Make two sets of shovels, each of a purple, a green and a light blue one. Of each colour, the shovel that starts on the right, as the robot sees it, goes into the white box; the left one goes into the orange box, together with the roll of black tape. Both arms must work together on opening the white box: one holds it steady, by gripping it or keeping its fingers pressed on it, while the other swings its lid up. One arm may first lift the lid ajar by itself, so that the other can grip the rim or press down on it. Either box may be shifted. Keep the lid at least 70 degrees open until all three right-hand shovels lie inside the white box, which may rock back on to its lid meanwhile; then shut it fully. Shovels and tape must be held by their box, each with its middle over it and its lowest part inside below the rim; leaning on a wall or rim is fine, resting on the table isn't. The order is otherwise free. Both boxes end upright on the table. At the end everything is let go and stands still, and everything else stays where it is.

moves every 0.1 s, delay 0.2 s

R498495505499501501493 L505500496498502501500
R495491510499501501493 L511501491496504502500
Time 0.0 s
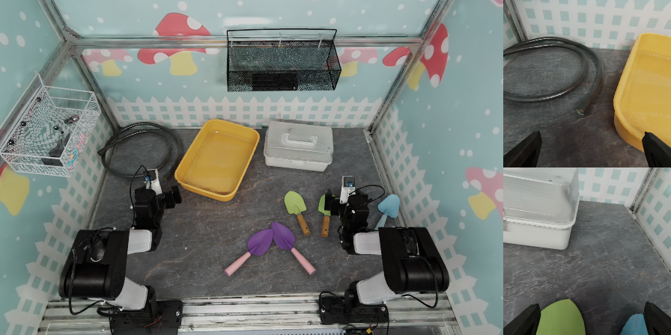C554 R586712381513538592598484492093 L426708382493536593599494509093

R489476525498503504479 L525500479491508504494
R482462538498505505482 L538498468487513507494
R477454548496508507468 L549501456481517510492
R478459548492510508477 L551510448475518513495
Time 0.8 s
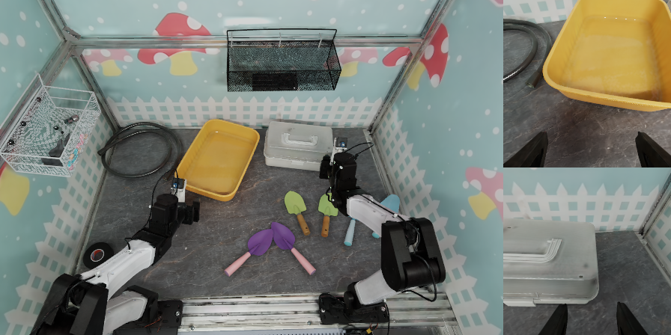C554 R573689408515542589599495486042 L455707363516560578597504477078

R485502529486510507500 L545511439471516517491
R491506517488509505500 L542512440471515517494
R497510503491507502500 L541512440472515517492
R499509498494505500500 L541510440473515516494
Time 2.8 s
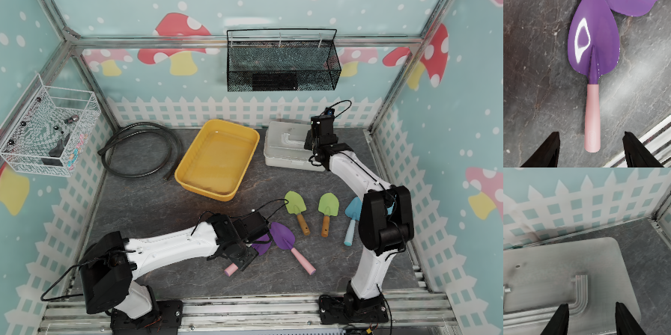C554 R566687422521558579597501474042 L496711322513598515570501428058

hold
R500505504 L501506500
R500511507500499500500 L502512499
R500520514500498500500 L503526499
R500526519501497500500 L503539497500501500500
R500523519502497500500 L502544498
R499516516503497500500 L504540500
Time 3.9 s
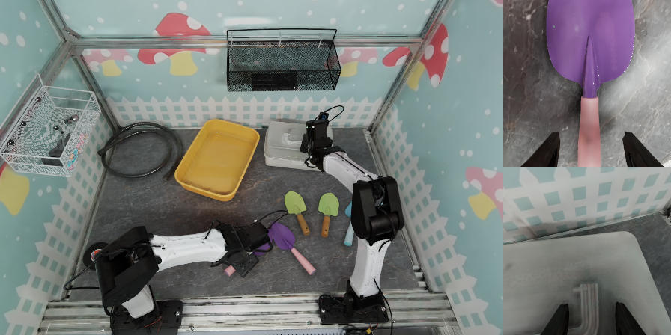C554 R565698428520558579597500475042 L497727322512598514569502428058

R501507501 L501505501
R501507500 L499505500
R501506499 L497505499
R500506498 L497505499500501500486
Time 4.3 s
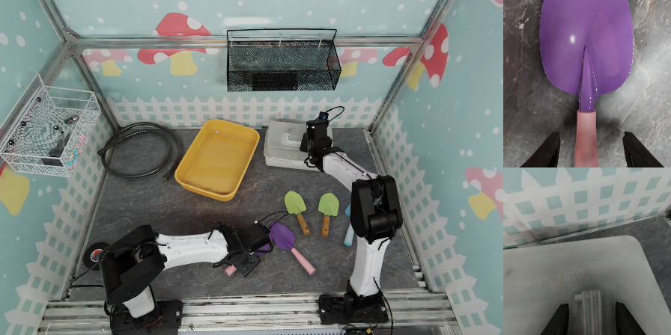C554 R565698429519557580597501476042 L499729322514598515569501428058

R500506497 L496505498500500500486
R500506497 L498503499500500500493
R501506497
R501506496497500499500
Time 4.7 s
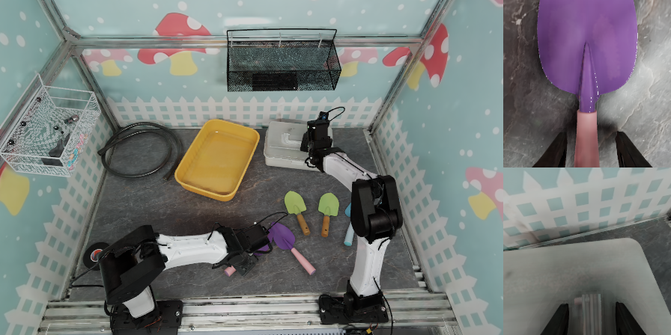C554 R565698430518556581597501477042 L498730322514598515569501428044

R501506496497500499500
R501506497 L500499500500500500489
R501506497 L499499500500500500490
R501505497 L500499500500500500495
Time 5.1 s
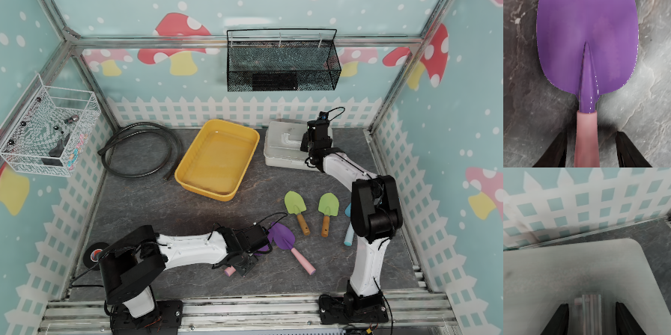C554 R565698430518556581597501477042 L498730322514598515569501428039

R501506497
R501505497
R501505497
R501505497497500500460 L499499500500500500465
R501505497498500500460 L500499500500501500465
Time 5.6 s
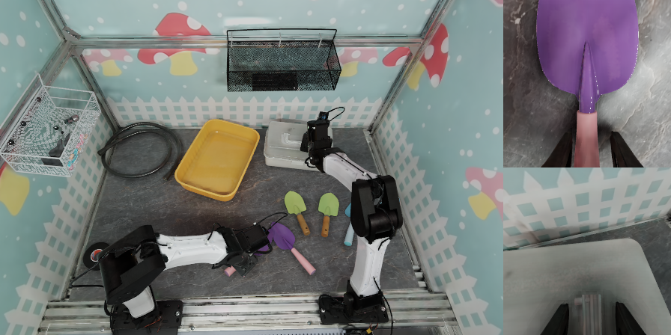C554 R565698430518556581597501477042 L498730322514598515569501428035

R500504497498500500480 L500499500500501500481
R500504498498500500483 L499499500500500500481
R500504498498500500483 L500499500500500500481
R500504498498500500483
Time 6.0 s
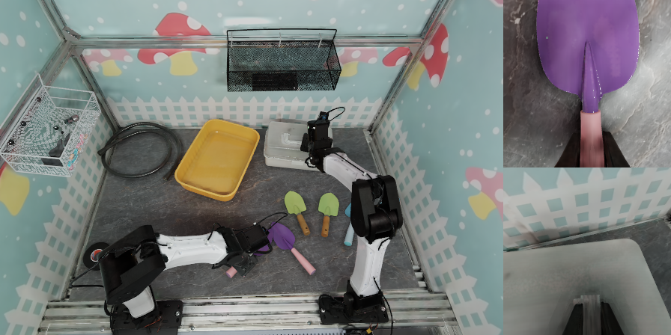C554 R565698430519555581597501477017 L498730322514598515569501428020

R500504498
R500504498
R500504498
R500504498
R500504498
R500504498
R500504498
R500504498
R502502500 L503491502501500498490
R504500502496499500490 L506483503502500497490
R509496507494498500490 L512461506503500493490
R514492512492497500490 L519441509505500490490
R518491517492496500490 L517430510505500490490
R521488520494496500490 L510430509503500494490
